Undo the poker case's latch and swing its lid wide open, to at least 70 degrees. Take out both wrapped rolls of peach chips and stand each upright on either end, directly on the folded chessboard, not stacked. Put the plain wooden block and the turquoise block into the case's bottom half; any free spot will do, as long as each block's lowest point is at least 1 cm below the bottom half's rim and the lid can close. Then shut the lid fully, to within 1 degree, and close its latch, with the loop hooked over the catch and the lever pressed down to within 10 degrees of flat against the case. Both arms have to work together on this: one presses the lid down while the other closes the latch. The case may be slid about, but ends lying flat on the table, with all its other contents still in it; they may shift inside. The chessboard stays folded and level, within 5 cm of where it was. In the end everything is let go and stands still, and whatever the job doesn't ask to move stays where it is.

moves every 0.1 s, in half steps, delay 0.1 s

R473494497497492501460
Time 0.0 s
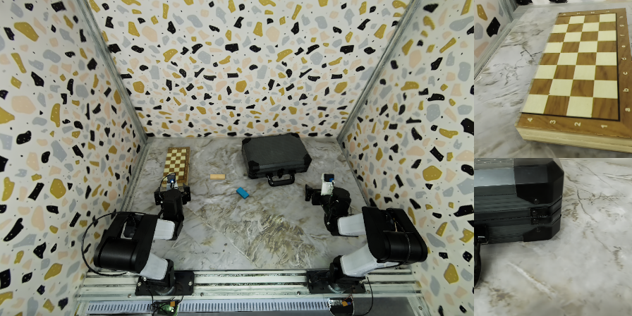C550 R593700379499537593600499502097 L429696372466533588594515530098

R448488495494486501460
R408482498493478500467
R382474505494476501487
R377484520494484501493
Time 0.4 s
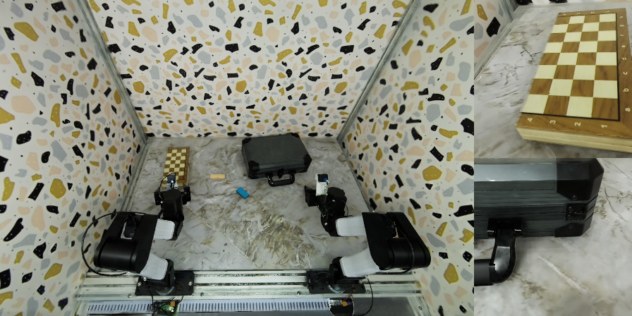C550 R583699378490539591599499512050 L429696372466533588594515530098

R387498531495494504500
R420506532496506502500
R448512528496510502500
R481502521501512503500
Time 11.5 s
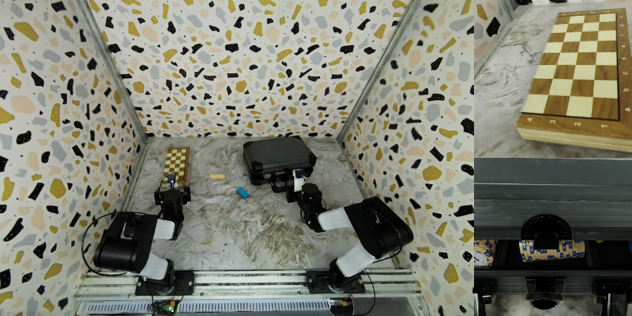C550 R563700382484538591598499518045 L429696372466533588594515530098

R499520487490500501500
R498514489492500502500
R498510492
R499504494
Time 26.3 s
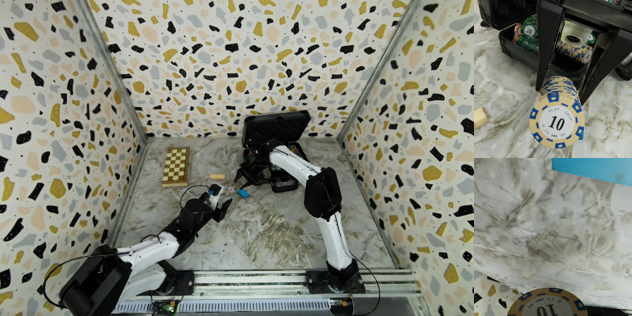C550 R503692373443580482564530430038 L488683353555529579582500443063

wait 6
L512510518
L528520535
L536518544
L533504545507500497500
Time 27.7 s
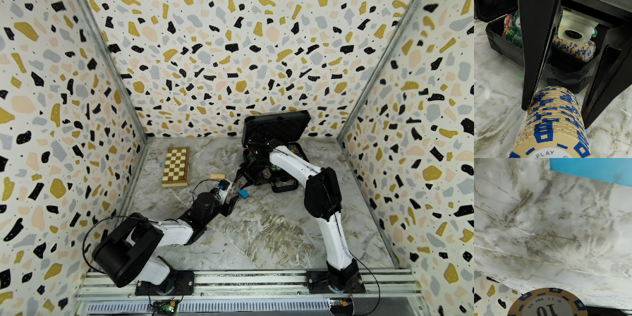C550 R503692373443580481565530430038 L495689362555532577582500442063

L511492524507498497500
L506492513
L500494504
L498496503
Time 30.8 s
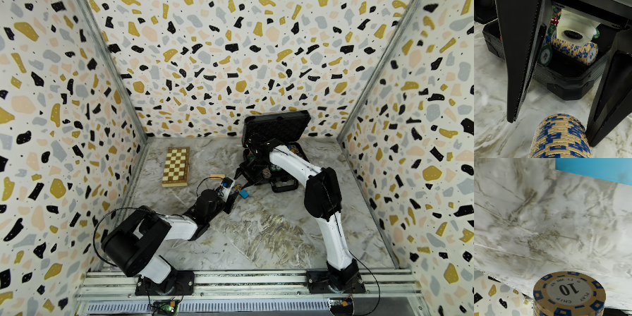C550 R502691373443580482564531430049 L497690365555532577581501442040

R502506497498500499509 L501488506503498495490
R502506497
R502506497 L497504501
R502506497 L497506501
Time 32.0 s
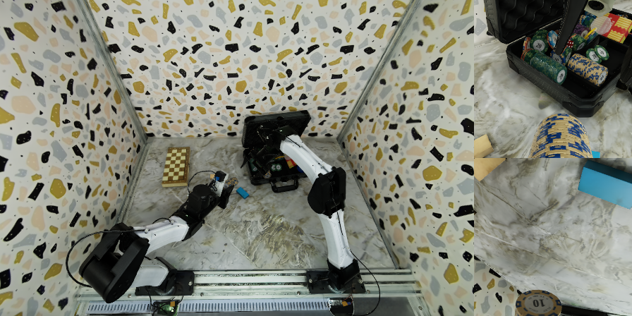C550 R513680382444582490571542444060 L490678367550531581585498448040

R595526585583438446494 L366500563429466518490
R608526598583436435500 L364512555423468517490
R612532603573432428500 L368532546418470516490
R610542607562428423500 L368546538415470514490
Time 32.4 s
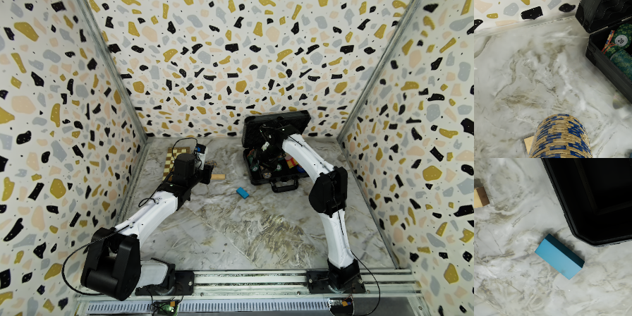C550 R524684390465593507592536482053 L468669384529552580595493470040

R593550591543438430500 L368552531416472512490
R581564569525448435500 L368548531421472511490
R560556539512466453500 L368548527424474510490
R541536524506480468500 L368550524427474510490
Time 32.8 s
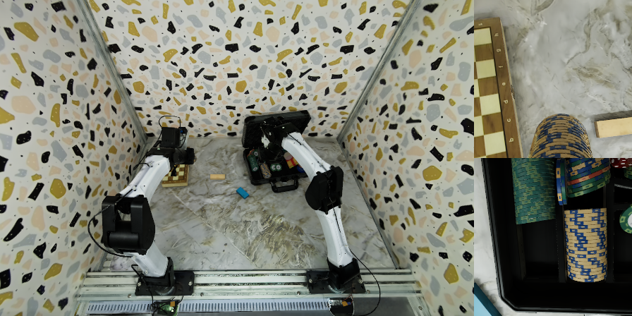C550 R534688402487597521598510515053 L445672399511577563599491493040

R529518518505490482500 L371552519429474511490
R523516515503496488500 L373552513429474511490
R519516515502498489500 L398546491440478509490
R517516514501500491500 L424538470450484508490
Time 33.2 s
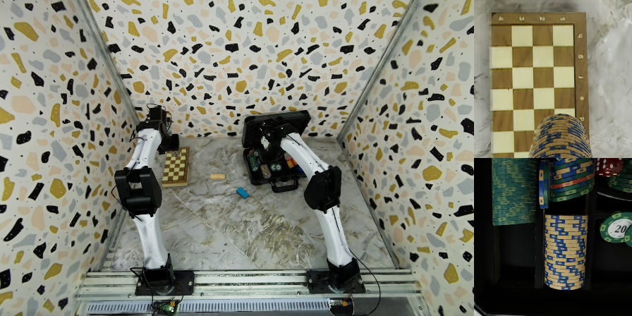C550 R537690403492597523598503522053 L424677415499590544599495511040

R513516513500500493500 L464530438457492503490
R511514509 L489516436466498502490
R505510503 L502510442472500499490
L503508452478500500490
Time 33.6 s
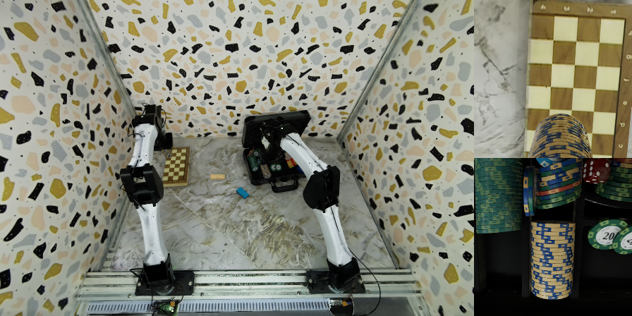C550 R539692404496597523597499522053 L417680415495594534598499517040

L503506459481500500490
L503508462481500500490
L502508463484500499490
L502508471487500499490
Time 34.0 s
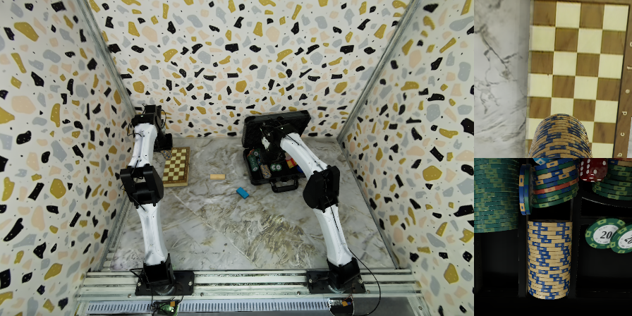C550 R539692404496597523598499522053 L417680413494595530598500518040

L502508478488502500490
L503506481491502499490
L502504489
hold
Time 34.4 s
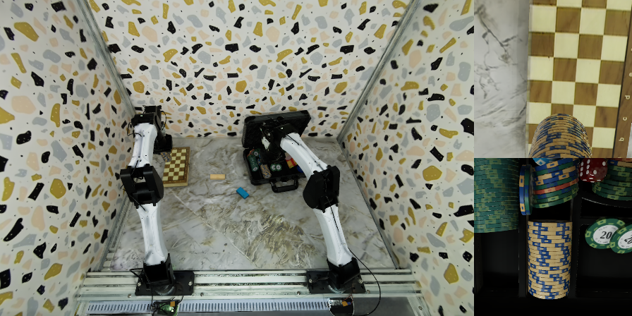C550 R539692404496597523598499522053 L417681410495597526598501517040

hold
hold
hold
R495526511496504500500 L501520503
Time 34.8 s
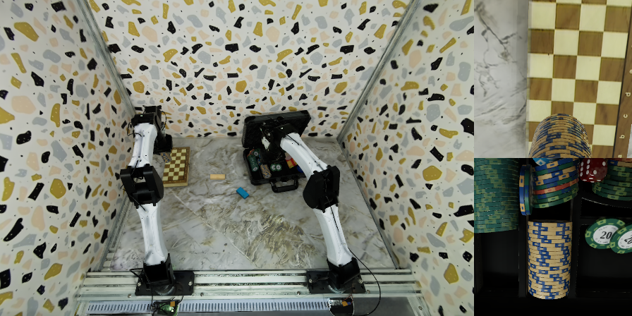C550 R539692404496597523598499522053 L417681410495597525599501517040

R493550522491506499500 L501540506498500499490
R491568525493508500500 L501556506
R495576516493508500500 L500546512503500499490
R500560507494508501500 L500536519506500502490
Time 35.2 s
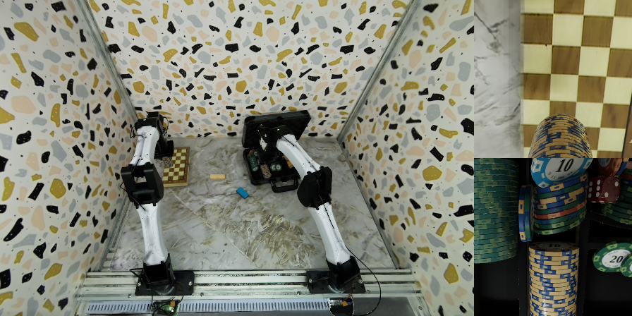C550 R537699408497598521598498521053 L417690408496598519599501517040

R497546515501506503500 L499522521509500501490
R498544518502504504500 L499518521509498501490
R500550514 L497520512507498500490
R502540511 L499520509506498502490
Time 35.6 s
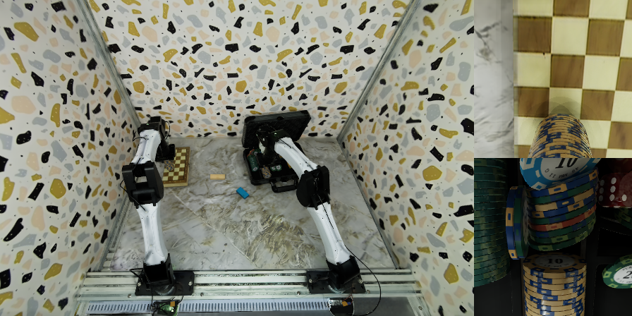C550 R537706409498598520598498520053 L417696409496598519599501517040

R501528510 L500518507506498502490
R502518508497504501493 L499504509507500500490
R503514507494504498493 L497502508506498502490
R504520505493504500492 L497502508
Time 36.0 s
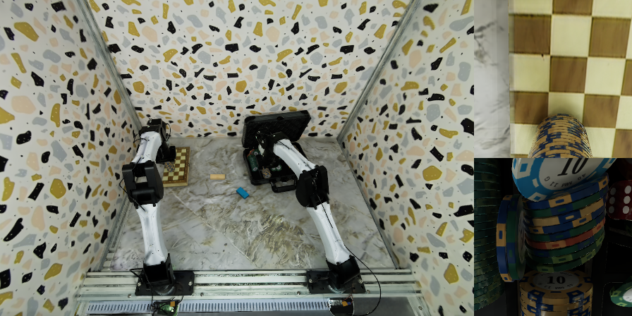C550 R536709410498598520598498520049 L417699410496598520599501517040

R507524497493504500495 L500502507
R508526491493504500500 L500502504504498500514
R504530493493502500500 L500502504504498500507
R502524497 L498500503503498499516
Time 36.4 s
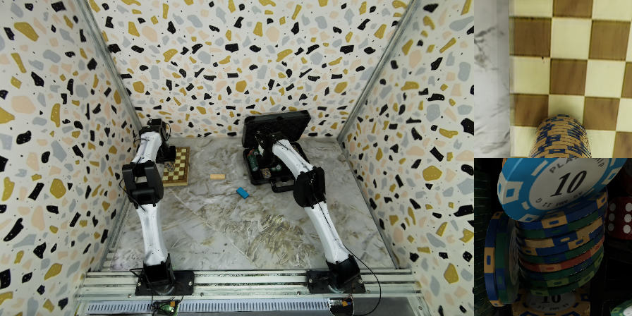C550 R537711411499598519598498519043 L417699410496598521599501517046

R499518497 L500492500503500499509
R501512498 L501488498500500500507
R500510500 L502490497
R501510498 L500490496
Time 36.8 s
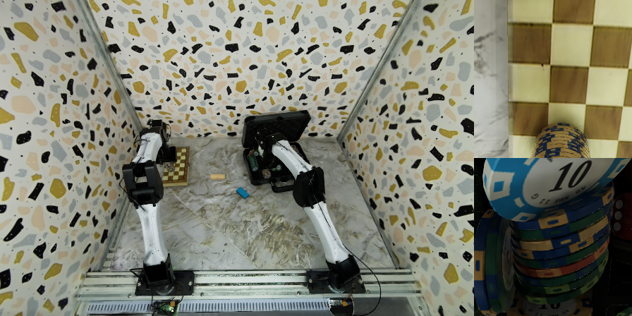C550 R537713411499598517598497519043 L417700411495597522599501517058

R501510498 L500490496
R500510500 L500460496
R501510498 L500432496
R501510498 L508408488506502499500
R501510498 L518414471504504498500
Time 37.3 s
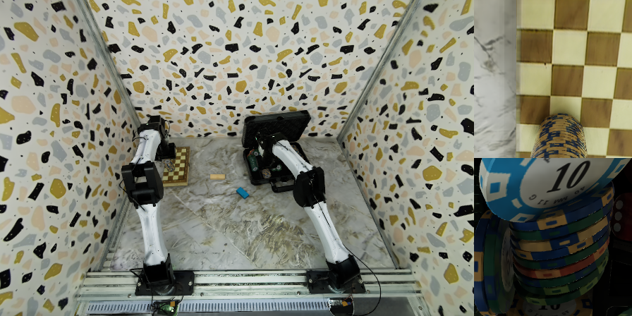C550 R537713411498599517598499519043 L417692412495597525599501517058

R501508498 L556446429509512494500
R501508498 L589460403523522491500
R501508498 L618472391535530490500
R501508498 L629460419555534488500
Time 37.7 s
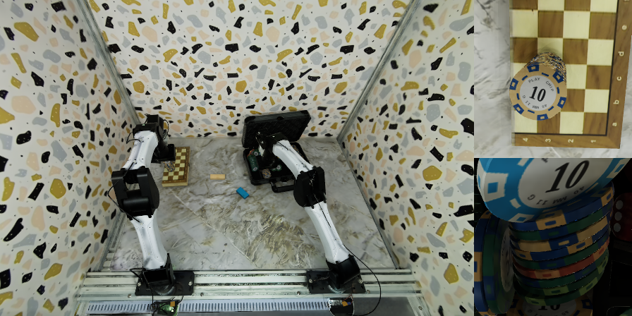C550 R537713411497599517598499519043 L424683396497596527599499513058

R501508498 L627460444566536486500
R501508498 L624468445567538484500
R501510498 L626476441570540484500
R501508498 L630478436573544483500
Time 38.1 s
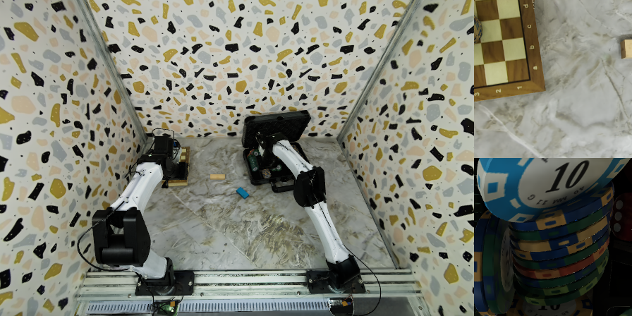C550 R537713411497599517598499519043 L443679376509586551600493494058

R501508498 L632478433577546481500
R501508498 L633474431581548478500
R501508498 L631474430582546477500
R501508498 L629472429582546477500
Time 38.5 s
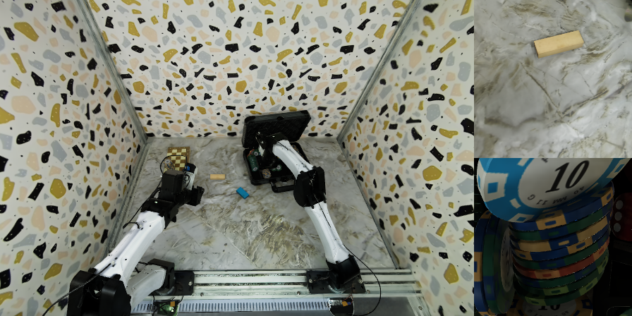C550 R537713411497599517598499519043 L462680358530564571594493467058

R501508498 L603466448571536479500
R501508498 L577460466558524480500
R501508498 L539456495540508486500
R501508498 L516464508526500489500
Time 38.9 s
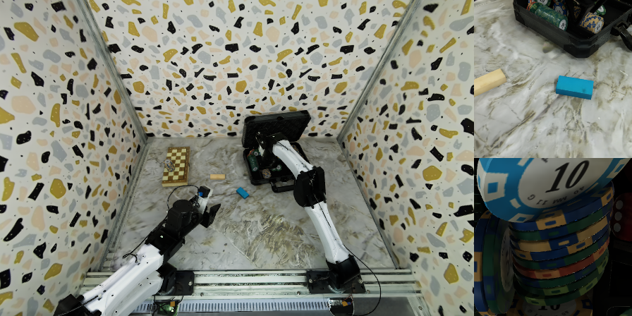C550 R537713411497599517598499519043 L478681346551538577584498445058

R501508498 L506476513517498492500
R501508498 L503488509510498495500
R501508498 L503498507507500497500
R501508498 L504502505
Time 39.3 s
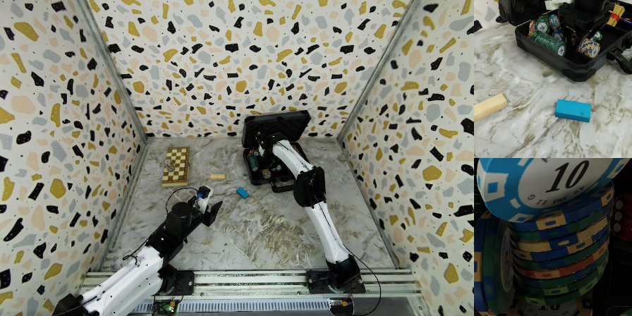C550 R537713411497599517598499519043 L479677347552530580584499446058

R501508498 L505504503
R501508498
R501508498
R501508498
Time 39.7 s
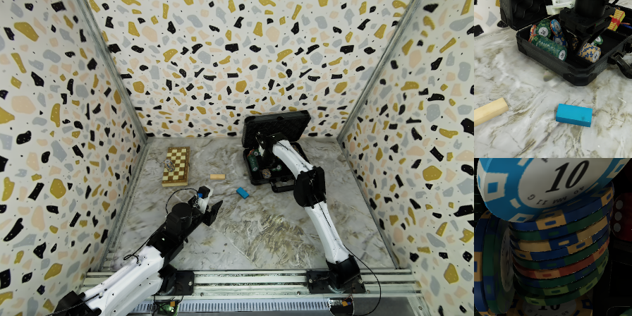C550 R537713411497599517598499519043 L480677348552528581584499446058

R501508498
R501508498
R501508498 L501504498
R501508498
R501508498
R501508498
R501506498
R501504498
R501504498499502497493
R501504498499502497493
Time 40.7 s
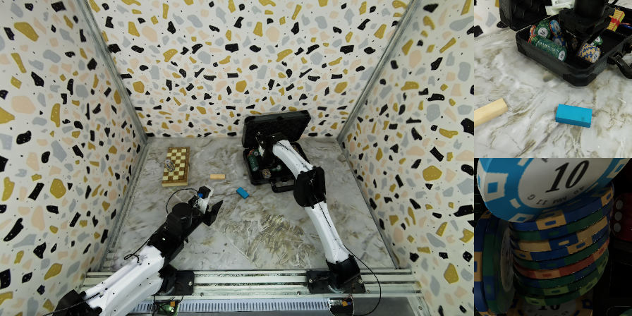C550 R537713411497599517598499519041 L480677348552528581584500446058

R501502498499500497487
R501504498499500497493
R499504497499500497493
R500494500503500499493
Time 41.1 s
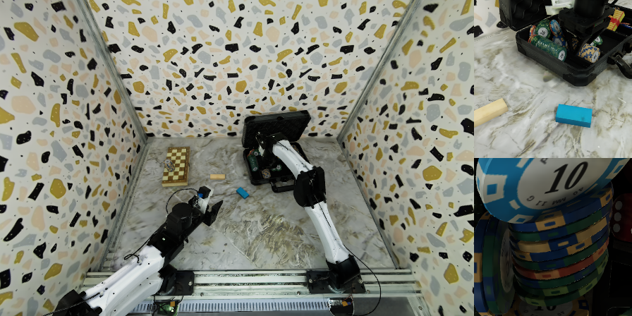C550 R537713411497599517598500518039 L480677348552528581584500446058

R499482502506500502490
R501472503506502502490
R501460503
R501460503
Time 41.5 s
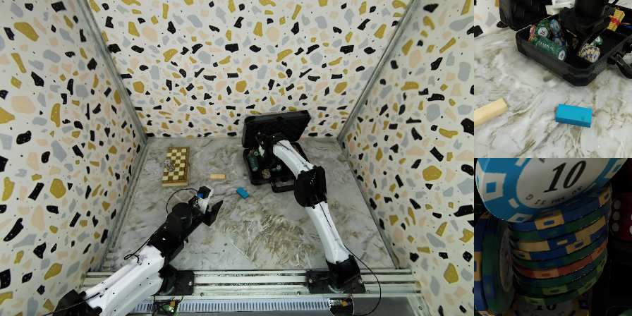C550 R537713411497598518598500518039 L480677348552528581584500446058

R501460503
R498462503506498502490
R498462503506498502490
R498462503506498502490
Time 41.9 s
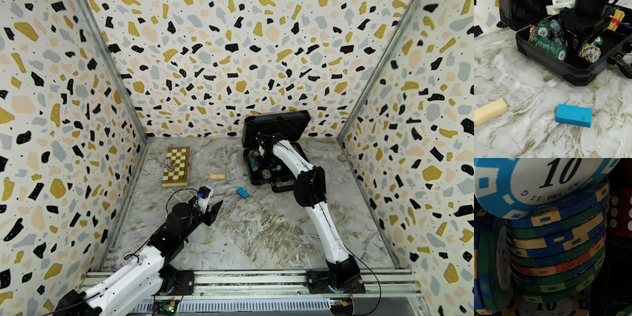C550 R537713411498599517598500517039 L480677348552528581584500446058

R500462504506498502490
R498462506506498502490
R497464508508498503490
R497472508506498502490
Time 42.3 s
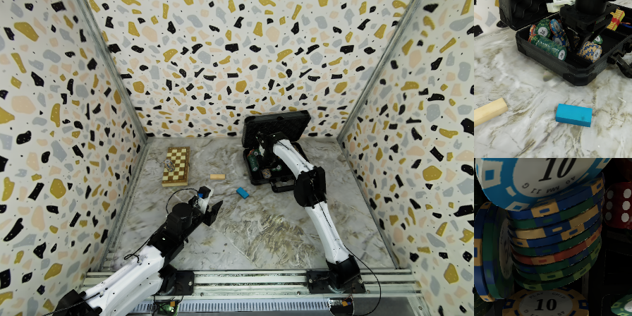C550 R537711411497599517598500517039 L480677348552528581584500446058

R501484503
R499484502
R500488504
R500488504
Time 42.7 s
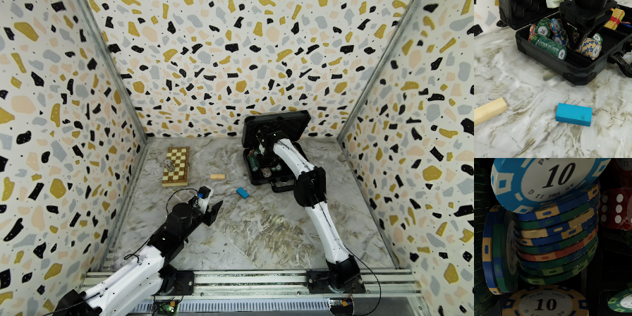C550 R537710411497598518598500517039 L480677348552528581584500446058

R500488504
R499490502
R499492502
R502494501
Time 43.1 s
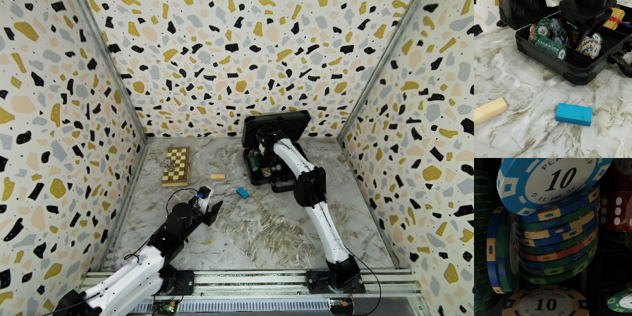C550 R537709411497598518598500518039 L480677348552528581584500446058

R502494501
R500494500
R500494500
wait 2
R500506500
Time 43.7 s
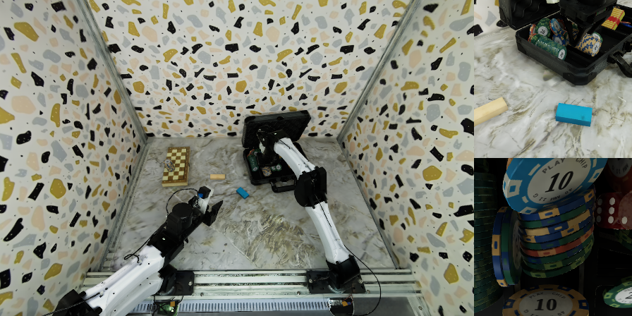C550 R537707411497598519598500518039 L480677348552528581584500446058

R500506500
R499504502
R499504502
R500504500
R499504502
hold
R501482498506500502490
R500458496512500503490
R498436492517502506490
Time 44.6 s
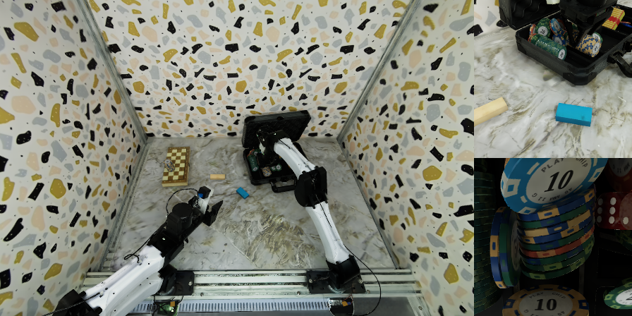C550 R537708411497598519598499518039 L480677348552528581584500446058

R491408499524506511490
R464410486523522527490
R438426467516536541490
R403454432495554559490
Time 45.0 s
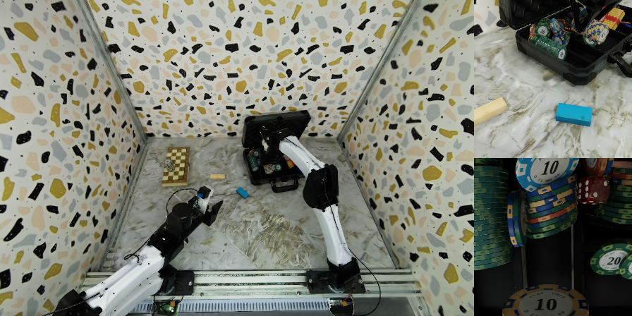C550 R538697407494596527599503513039 L480677348552528581584500446058

R374468418481564573490
R356478409461568575490
R352482404446566572490
R360486407432570561490 L513516520
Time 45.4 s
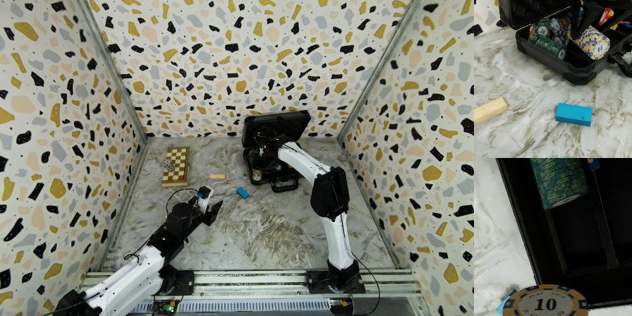C550 R522693394475594523595528485039 L480677348552528581584500446058

R372492403418574549490 L528530542
R400498419422564535490 L536534554
R424514437428552523490 L536518554508500495500
R458532454445534512490 L524474540518498490500
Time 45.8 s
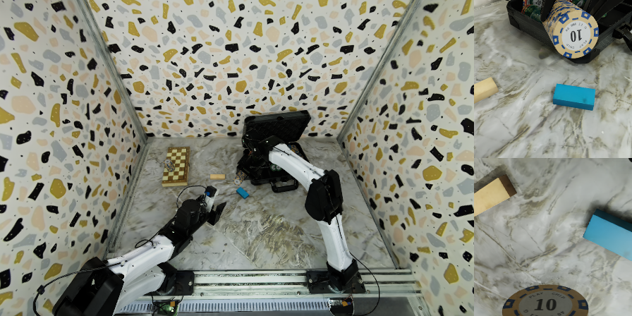C550 R504688382458590507576540449039 L483689352551539577584499445058

R478538467459522504490 L516446530523498486500
R491532480472512503490 L510442521522498488500
R491526485479506503490 L506452516515498491500
R492526487482504502490 L506462513512498493500
